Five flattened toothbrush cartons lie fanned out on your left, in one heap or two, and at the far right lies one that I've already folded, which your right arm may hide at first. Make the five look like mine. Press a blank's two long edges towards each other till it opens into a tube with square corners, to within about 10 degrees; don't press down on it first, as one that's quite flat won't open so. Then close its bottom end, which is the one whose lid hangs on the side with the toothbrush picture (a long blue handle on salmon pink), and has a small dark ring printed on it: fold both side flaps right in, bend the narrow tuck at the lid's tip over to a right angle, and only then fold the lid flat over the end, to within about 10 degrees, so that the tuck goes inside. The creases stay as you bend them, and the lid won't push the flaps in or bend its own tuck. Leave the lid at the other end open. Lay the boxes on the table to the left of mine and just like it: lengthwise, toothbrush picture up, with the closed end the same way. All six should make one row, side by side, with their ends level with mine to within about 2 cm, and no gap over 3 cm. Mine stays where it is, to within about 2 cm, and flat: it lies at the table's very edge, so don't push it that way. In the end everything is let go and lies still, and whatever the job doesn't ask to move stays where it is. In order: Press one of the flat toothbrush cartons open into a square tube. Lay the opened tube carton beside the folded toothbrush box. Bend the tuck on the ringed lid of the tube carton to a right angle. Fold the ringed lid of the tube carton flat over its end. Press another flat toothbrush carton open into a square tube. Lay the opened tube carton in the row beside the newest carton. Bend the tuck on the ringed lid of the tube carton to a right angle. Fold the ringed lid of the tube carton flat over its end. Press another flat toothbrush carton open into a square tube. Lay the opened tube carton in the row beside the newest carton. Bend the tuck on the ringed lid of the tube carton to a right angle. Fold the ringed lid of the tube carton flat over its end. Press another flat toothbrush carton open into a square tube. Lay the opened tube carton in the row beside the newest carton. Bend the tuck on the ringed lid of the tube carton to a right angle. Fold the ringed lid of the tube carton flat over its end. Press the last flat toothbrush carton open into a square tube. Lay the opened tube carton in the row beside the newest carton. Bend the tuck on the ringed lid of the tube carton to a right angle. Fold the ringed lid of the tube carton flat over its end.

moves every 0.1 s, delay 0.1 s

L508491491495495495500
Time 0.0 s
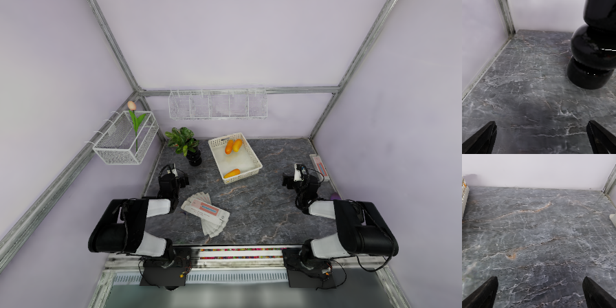C550 R588677363500540591600498501090 L422679362476544586597507523090

L515483482490491490500
L521473475487486486500
L520470473486482485500
L517485464480479484500
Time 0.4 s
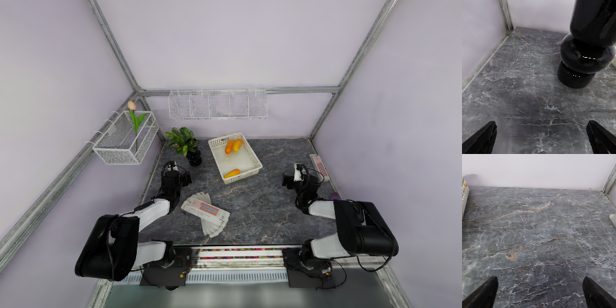C550 R588677363500540591600498501090 L432666359477551583595495530090

L514499456475478485500
L514504451475478485500
L514503450476477486500
L516502449478477486500
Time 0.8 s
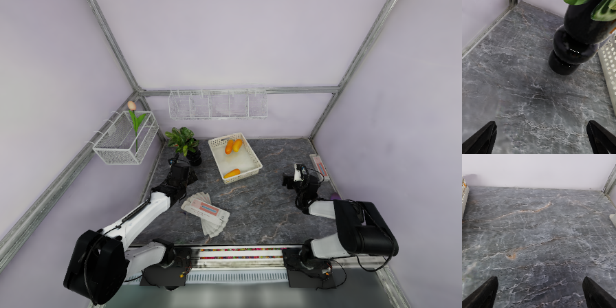C550 R588677363500540591600498501090 L440665350476569568589487544090

L516501450479477486500
L516505450479477487500
L516508450478477487500
L519510450478478486500
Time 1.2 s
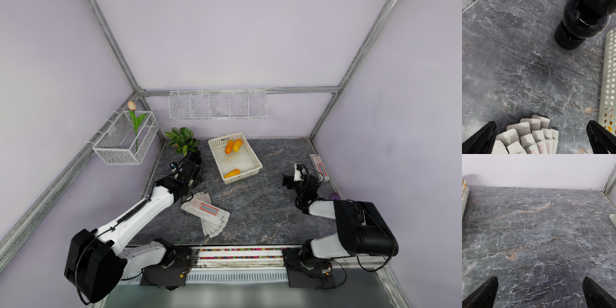C550 R588677363500540591600498501090 L449664339478583552578483561090

L521509451479478486500
L523508452479478485500
L524507452479479485500
L522506455480480486500
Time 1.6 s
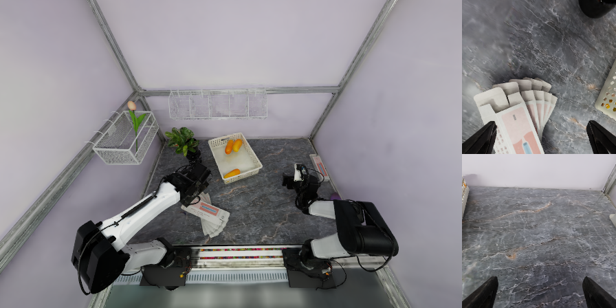C550 R588677363500540591600498501090 L459666328486593534563482576090

L520505460482482488500
L516504465484484490500
L509502474488488494500
L507500478489490496500
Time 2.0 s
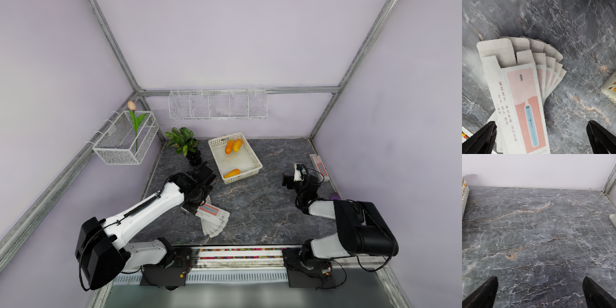C550 R588677363500540591600498501090 L466667319496598520548485586090

L507500481490492497500
L507500482491493497500
L505500483492494498500
L503499483492494498500
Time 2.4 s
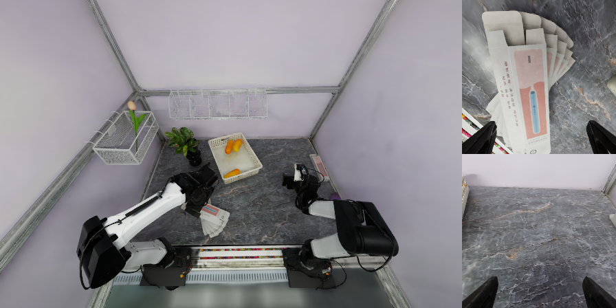C550 R588677363500540591600498501090 L469668316500599515543487589090

L503499484492495499500
L502499484493495499500
L502500485493495499500
L500499487494496500500
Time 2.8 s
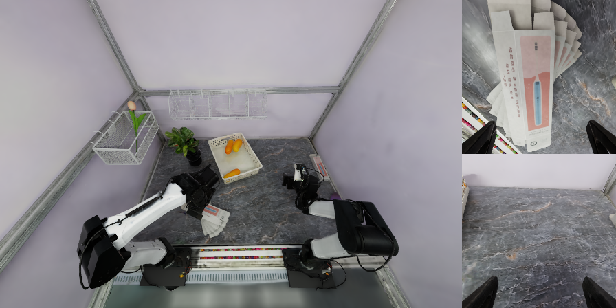C550 R588677363500540591600498501090 L471668313504599511539488591090

L498499489495497501500
L497499490496498502500
L496499491496499502500
L495499492496499503500
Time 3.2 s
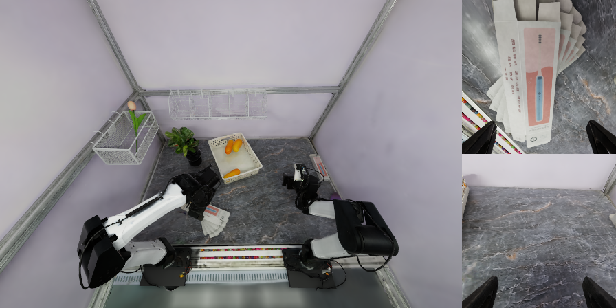C550 R588677363500540591600498501090 L472668313505599510538489592090

L495499492496499503500
L495499493497499502500
L497499496
L499499498
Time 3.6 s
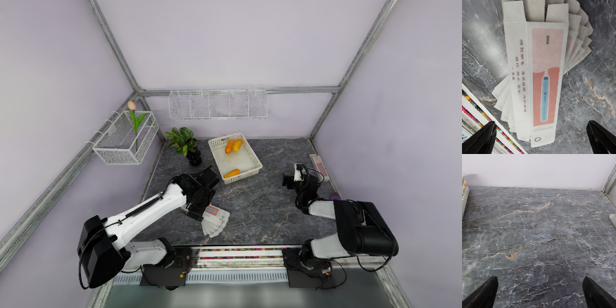C550 R588677363500540591600498501090 L471668311503600507537492593090

hold
hold
hold
hold
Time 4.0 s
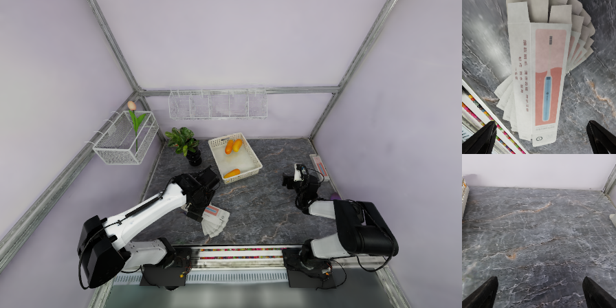C550 R588677363500540591600498501090 L471668311503600507537492593090

hold
L498512503499502499500
L496522505499503498500
L494529505499503498500
L494528505499504498500
L498523506501504498500
L501519506501503498500
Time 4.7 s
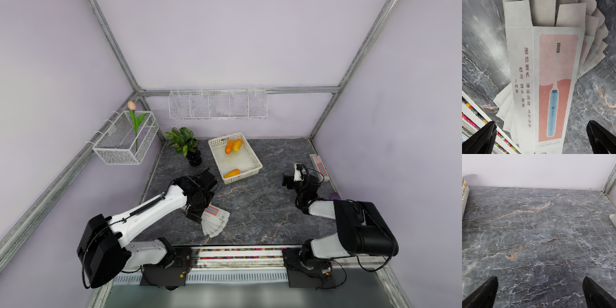C550 R588677363500540591600498501090 L469675311504600505538494592090

L501518504
L500515503
L498514502
L498514501
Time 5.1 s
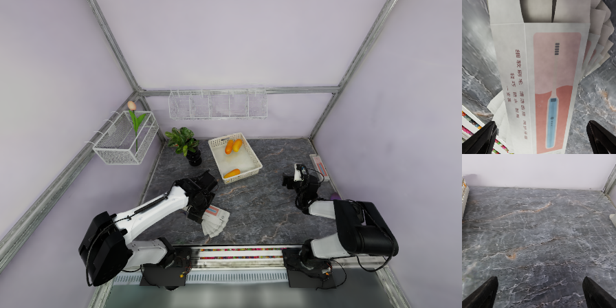C550 R588677363500540591600498501090 L470679312505600505539493592090

L497515500
L497516500
L497513500
L498510501
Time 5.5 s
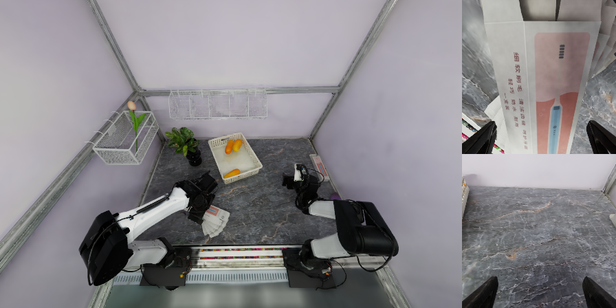C550 R588677363500540591600498501090 L470681311505600505539493592090

L498507501
L497506500
L497506500
L497506499
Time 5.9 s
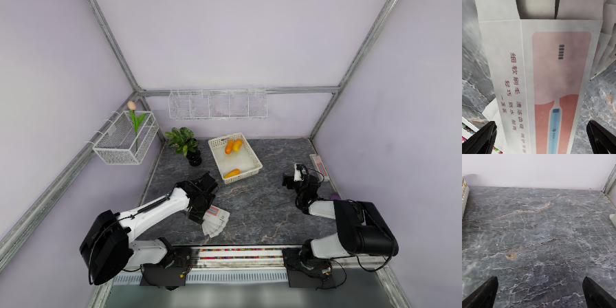C550 R588677363500540591600498501090 L470682312506600506540492592090

L497505500
L498503500
L499502501
hold
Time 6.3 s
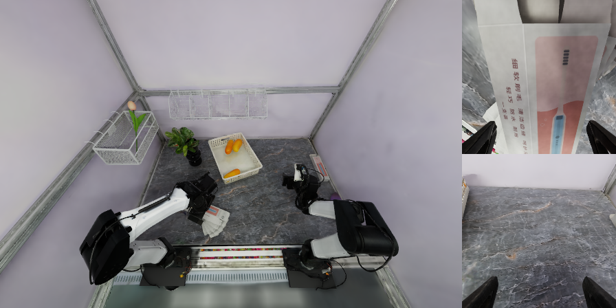C550 R588677363500540591600498501090 L470683312505600506540493591090

hold
hold
hold
hold
L499499499500500500481
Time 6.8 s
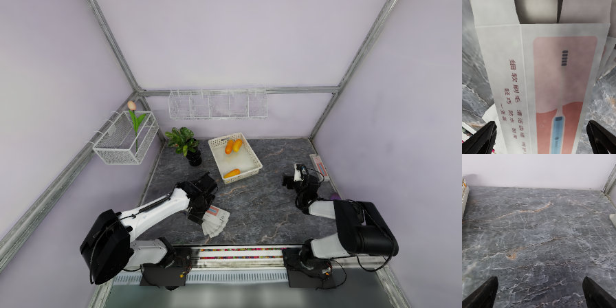C550 R588677363500540591600498501090 L470683312505600506540493591086

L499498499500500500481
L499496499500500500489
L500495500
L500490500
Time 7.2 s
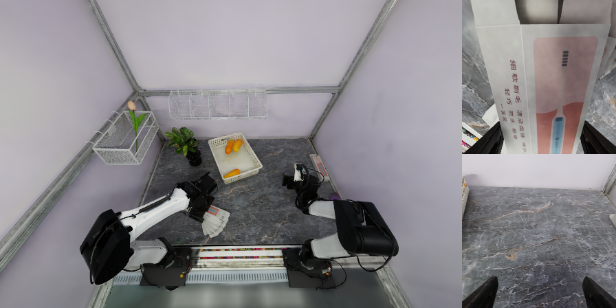C550 R588677363500540591600498501090 L469683311505600505540493591073

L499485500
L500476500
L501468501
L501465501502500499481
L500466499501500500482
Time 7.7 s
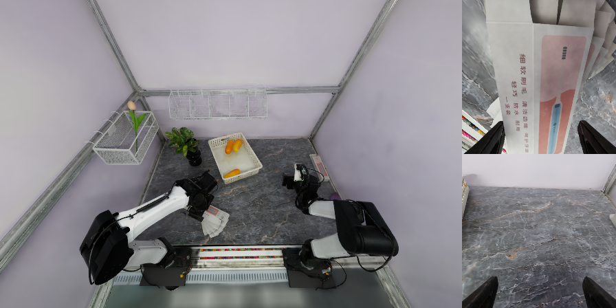C550 R588677363500540591600498501090 L470677312505600505540493591063

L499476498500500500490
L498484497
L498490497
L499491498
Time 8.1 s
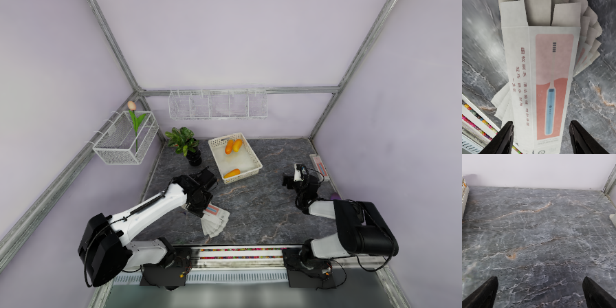C550 R588677363500540591600498501090 L469673312504600504540495591055

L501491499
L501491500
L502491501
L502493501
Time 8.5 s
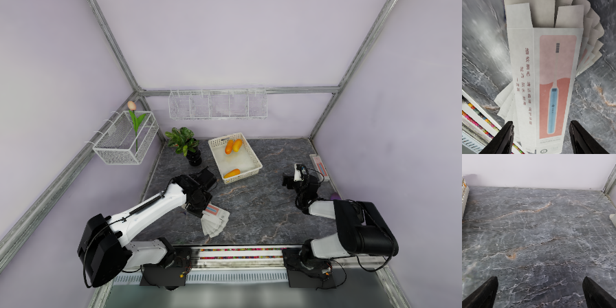C550 R588677363500540591600498501090 L469672312504600505540494591054

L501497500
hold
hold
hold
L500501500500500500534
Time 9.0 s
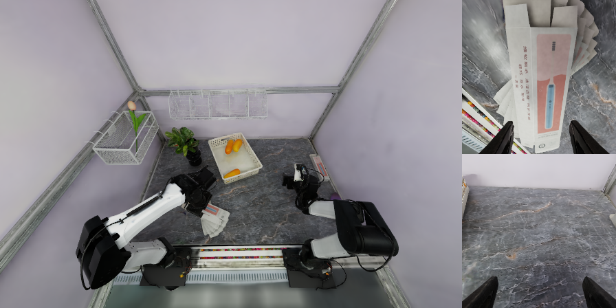C550 R588677363500540591600498501090 L469671312505600505540493591062

L500501500500500500534
L500501500500500500519
hold
hold
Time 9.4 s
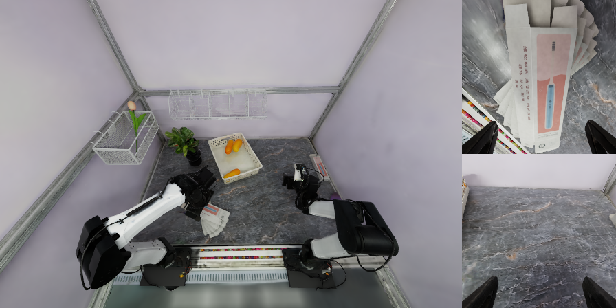C550 R588677363500540591600498501090 L469671312505600505540493591087

hold
L500510503
L500518505500501500500
L500522505
L500522505
L501521505
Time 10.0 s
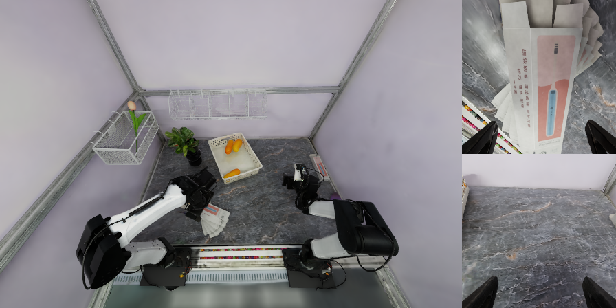C550 R588677363500540591600498501090 L469675312505600505540493591087

L501519504
L500516504
L500515503
L500515502
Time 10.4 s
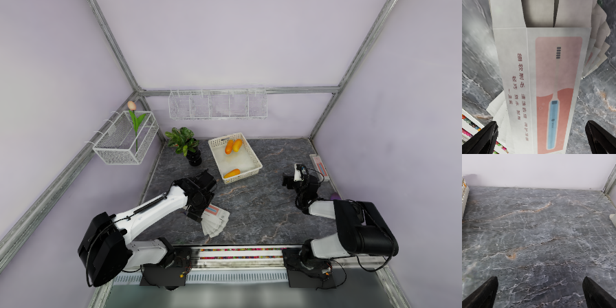C550 R588677363500540591600498501090 L469679313506600506541492591087

L499516500
L499516500
L500512500
L500509501
